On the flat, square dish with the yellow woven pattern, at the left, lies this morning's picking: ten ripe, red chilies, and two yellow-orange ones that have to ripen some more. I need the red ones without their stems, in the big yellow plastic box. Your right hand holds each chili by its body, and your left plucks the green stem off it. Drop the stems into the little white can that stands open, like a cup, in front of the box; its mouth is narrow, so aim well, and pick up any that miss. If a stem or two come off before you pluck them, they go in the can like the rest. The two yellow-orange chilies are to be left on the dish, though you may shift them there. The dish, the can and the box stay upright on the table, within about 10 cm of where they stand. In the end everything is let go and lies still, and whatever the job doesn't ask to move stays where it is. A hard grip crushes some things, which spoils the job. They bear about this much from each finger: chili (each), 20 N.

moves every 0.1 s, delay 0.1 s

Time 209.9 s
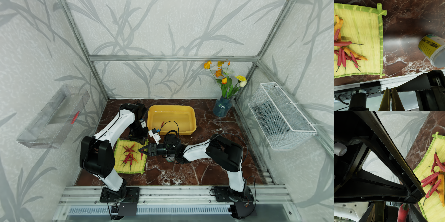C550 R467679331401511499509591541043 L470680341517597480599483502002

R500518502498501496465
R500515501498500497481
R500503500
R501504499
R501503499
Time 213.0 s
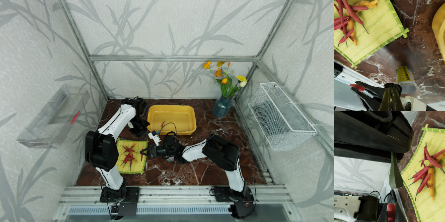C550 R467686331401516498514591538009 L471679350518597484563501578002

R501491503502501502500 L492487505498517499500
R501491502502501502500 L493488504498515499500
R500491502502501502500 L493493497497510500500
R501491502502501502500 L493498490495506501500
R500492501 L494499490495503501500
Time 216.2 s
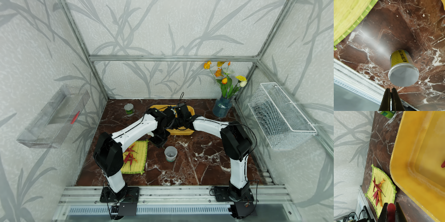C550 R494686378418555516558577527009 L497682338507599491566502575002

R514539534492503484500 L524524499505492504500
R514541532491504484500 L523523500505493504500
R512534519492503488500 L515517501504494503500
R511535514492503488500 L512513502505494502500
R510535510492503489500 L510509503505494502500
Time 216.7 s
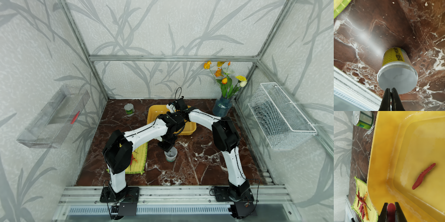C550 R497695392428567518569569522009 L506690336503600494561503579002

R507535513493503489500 L509509502505495502500
R508535511493503490500 L509510501504496502500
R508531507493502491500 L508507502504497502500
R508527504494503491500 L506505502503498501500
R508524502494503492500 L504503502503499500500
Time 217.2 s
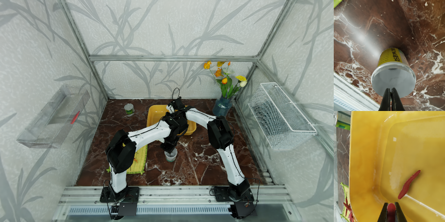C550 R497702396435574518576563518009 L508693337500600497557503582002

R507524501494503492500 L504501502
R506524501494503492500 L504500502
R506525500494503492500 L503500501
R506525499494503492500 L502500501
R505522497494502493500
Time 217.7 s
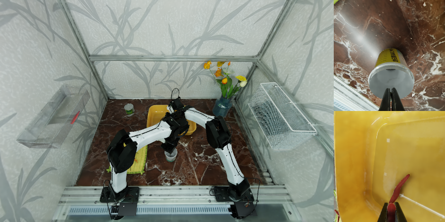C550 R499706398441578519581557515009 L509693337500600499556501583002

R503519496494502495517 L500500500500500500516
R502516495494501496517 L499500499500500500516
R500515495494501497511 L499500498500500500511
R500514495494501497500
R500514495494500497500 L499500498
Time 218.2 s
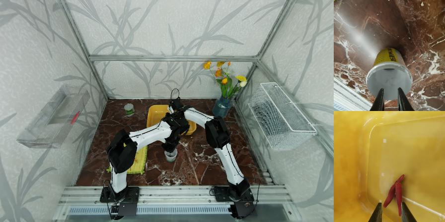C550 R500707399444580520583555513025 L509693337500600500556500583018

R501514494495500498500
R501509495496500498500
R501504497
hold
hold
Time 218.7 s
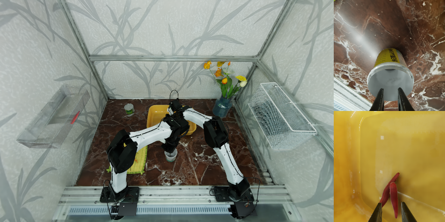C550 R501711397446583516584553511025 L509694337500600499556501583018

R499498501
R498498501
R499499501
hold
hold
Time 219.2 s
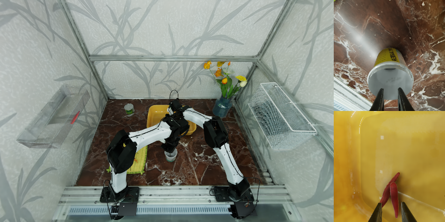C550 R500711397446583516584553510025 L509693337500600500556500583018

R500486498499499508518 L488500501499498501500
R502473496497499515518 L476499502499497500500
R504460489496499518510 L466498504500496500500
R505445484497499520500 L462497507500496499500
R503429485500499521500 L463498508
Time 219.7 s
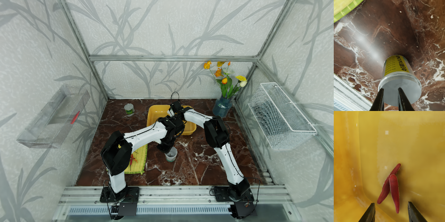C550 R501711393439579509580560507043 L501693337499600499553502585018

R499427480502499522500 L464501507500499499500
R499436473501498522500 L464503506
R500447467499498520500 L465503506500500499500
R500455465499498520500 L465504507501500499500
R498456464500499520500 L465505507
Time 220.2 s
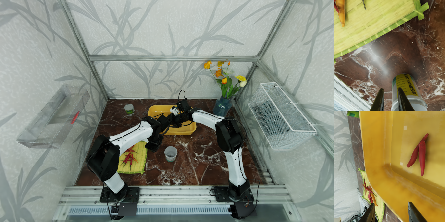C550 R502694383424565506565576505043 L485693338499600499547501588018

R498456462501499521500 L465506507501501499500
R495461474502499517500 L477504506
R493462472503498517500 L477506507500502499500
R493465469503498518500 L475509507500501499500
R496469457501498519500 L467512507
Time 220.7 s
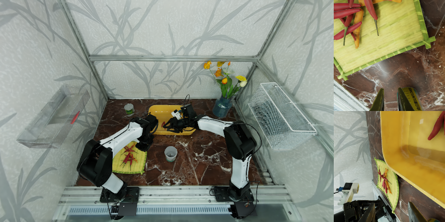C550 R501687370414551504551586501043 L473695340499600499545501589018

R496469469502498516500 L477509506
R494467474503499517500 L482509506501502499500
R495469478504500517500 L485510506
R497474473503499516500 L483512505501501499500
R497474475503499515500 L483511506
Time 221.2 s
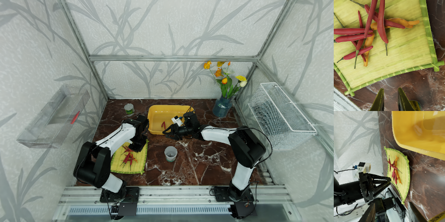C550 R500684357408538501538592497043 L462699340499600498542502591018

R497472483504499514500 L488508507
R498473486504499514500 L491507507502501499500
R499475487504499513500 L493507506
R500478487504499513500 L493507505
R500479487504499512500 L493506505501500499500
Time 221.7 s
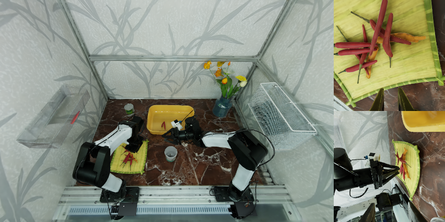C550 R498682351404528500528596495043 L458702341499600498541502591018

R500479488504499512500 L494506505
R500481487504499512500 L494506505
R501484489503499510500 L495506504
R502487492503499508500 L497504504
R502489495503500506500 L498503503
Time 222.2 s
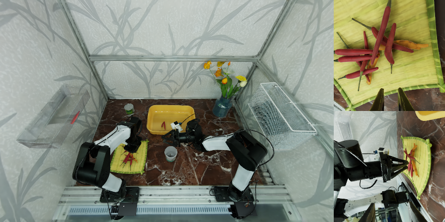C550 R497679348402518500518598495043 L455704341500600499540501592018

R503493496503500504500 L499502503
R503496495502500502500 L499502502
R503498496 L499502502
R503497496 L499502502
R502495498 L500502502
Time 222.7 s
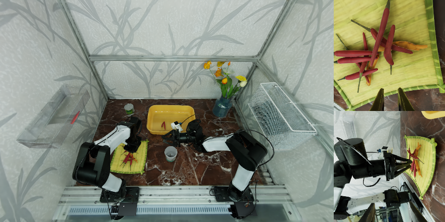C550 R498678347401515500515599496043 L455704342500600500540500591018

R501494499 L500502501
R501494499 L501502501
R501494500 L501502500
R500495500 L501502500
R500497500
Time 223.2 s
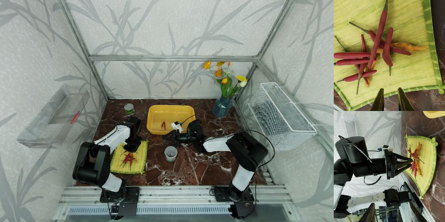C550 R498677347401514500514599497043 L455704342500600500541500591018

hold
hold
hold
L500507500500499500500
L499515500
L499521499
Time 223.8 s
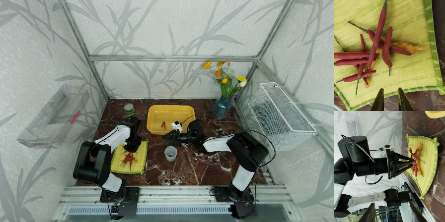C550 R498677347401514500514599497043 L455705342500600499541500591018

L499521499500498500500
L500517502
L500513504502498500500
L500510504
L500509503
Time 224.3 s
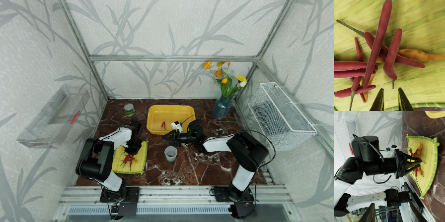C550 R498677347401514500514599498043 L455712341500600498541502591018

L500509502
L500510501
L499510500
L499507500
L499503500
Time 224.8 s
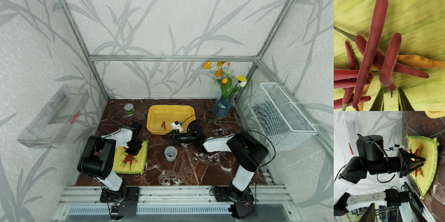C550 R498677347401514500514599497043 L455716342500600499541501591018

hold
hold
hold
hold
hold
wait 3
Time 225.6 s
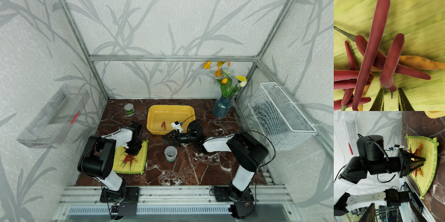C550 R498677347401514500514599497043 L455716342500600499540501592018

hold
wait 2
L500502500501499500495
L500502500501499500495
L499502500500499500495
L499501499500500501495
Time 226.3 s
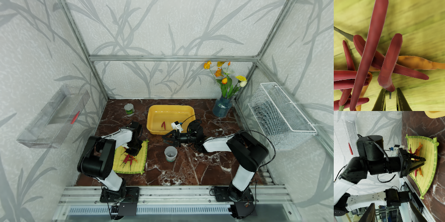C550 R498677347401514500514599497043 L455716342501600500539500592014

L499501498499500501495
L498501497499500501495
L498501496498500501495
L498501496498501501495
L498501496
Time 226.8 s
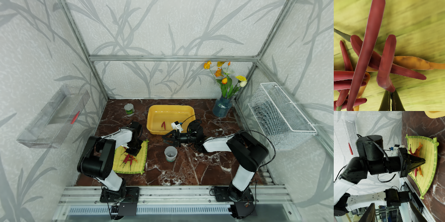C550 R498677347401514500514599497043 L455716343501600501539499592002

L498501496
L498501496
L498496496498500501508
L499490496
L499475496
L499460497
L502453503501508498500
L504454507503515496500
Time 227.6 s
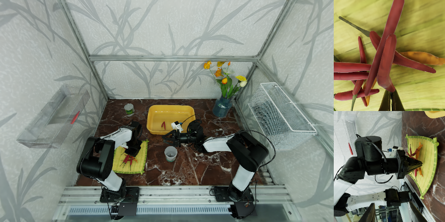C550 R498677347401514500514599497043 L455712340500600496539504592002

L506461503502522494500
L508465501500525493500
L511464502500527491500
L513462504501528490500
L514463503501528490500
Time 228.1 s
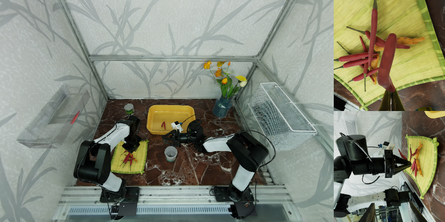C550 R498677347401514500514599497043 L455702341503600494559503580002

L516464501501528490500
L517465500501528489500
L519465500501529489500
L520467500501529489500
L522468500500529490500
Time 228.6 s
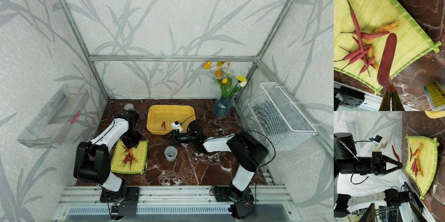C550 R498677347401514500514599498043 L458692341508599491581499558002

L524471499500529490500
L526472498500529490500
L525474498500528489500
L526475498500528489500
L523478499500527489500
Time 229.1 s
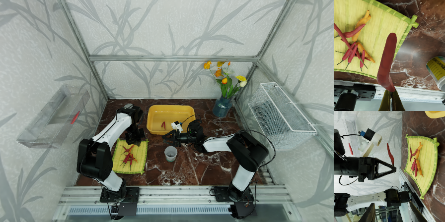C550 R498677347401514500514599498043 L464685341511598485596494529002

L521481499500526489500
L516483499501520490500
L513485499501514492500
L511486500502508493500
L511487502503505494500
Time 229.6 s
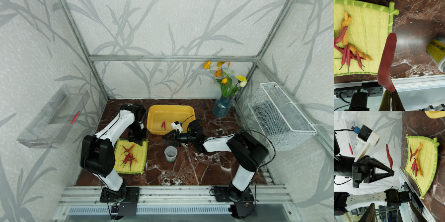C550 R498677347401514500514599498043 L467683340513597478599488506002

L511488503503503494500
L511488503503503494500
L509489503503502495500
L506493501502501497500
L503496500
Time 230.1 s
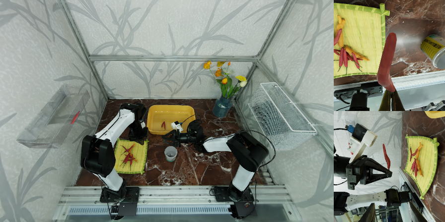C550 R498677347401514500514599498043 L469681341516597479599484502002

L501497500
L500497500
L499497501
L499498501
hold
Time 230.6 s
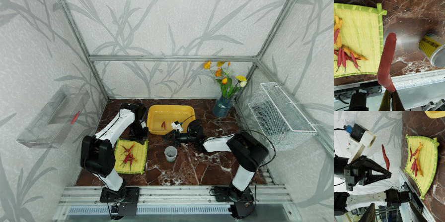C550 R498677347401514500514599498043 L470680341517596479599483502002

hold
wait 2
R490500504504499500495
R480499509507499500495
R468501512509499500500
R461512514508500498500
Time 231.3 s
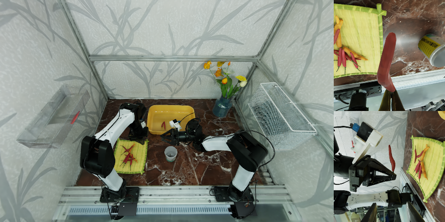C550 R494673348401511499511599504039 L470680341517596480599483502002

R468521511505501496500
R467523510505501496500
R466521510505502496500
R467519510505502497500
R471521508504501497500
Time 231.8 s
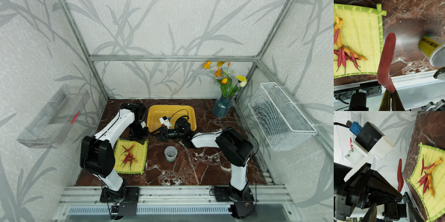C550 R479673351401511498510598516039 L470680341517596480599483502002

R476522507504502496500
R479523507503502496500
R481522505503502496500
R483521504502502496500 L505499498
R484521502502502496500 L509499497499502496500
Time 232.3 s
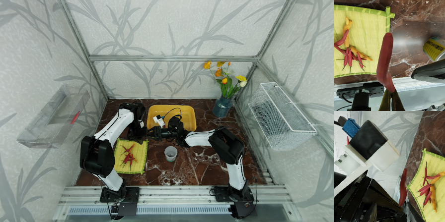C550 R471674352401511498510597523039 L467680342513597481599488503002

R483520501502501497500 L512499497499502495500
R483517498503500498500 L513500499499502494500
R484515497503499498500 L507501502500501496500
R485512495504498499500 L500502506
R487510494503498499500 L497502507
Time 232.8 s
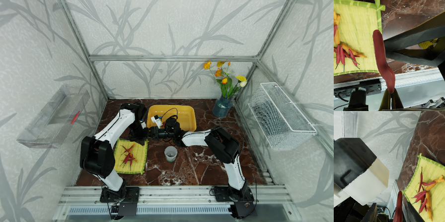C550 R467677355401513502514595526039 L471679339517596478599483501002

R489510493502497499500 L497502506
R491510491501497499500 L497502505
R492509491500496500500 L498502505
R492509490500496500500 L498502504
R492510490500496500470 L498502504
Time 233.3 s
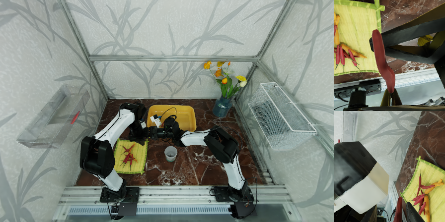C550 R466677356401514504515595529039 L470679339518596478598482501002

R494508490500496500470 L499502503
R497505494500497500484 L498502501
R501504499
R501504499
R501504499
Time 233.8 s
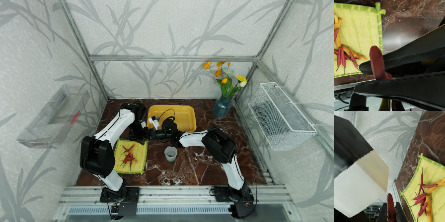C550 R464678353401514501513595530011 L470680340517596479598483501002

R502504499
R502504499
R502504500
R502503500
R501503500
R501504500
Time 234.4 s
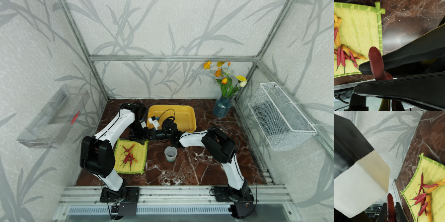C550 R464678353401513500513595530011 L470680340517596479598483501002

R501503500
R501503500
R501503500
R501503500
R501503500
R501503500
R501503500
R501503500 L500500498499492502500
R501503500 L500500497498484504500
R501503500 L500500497494463508500
R500503500 L499500497490445512500
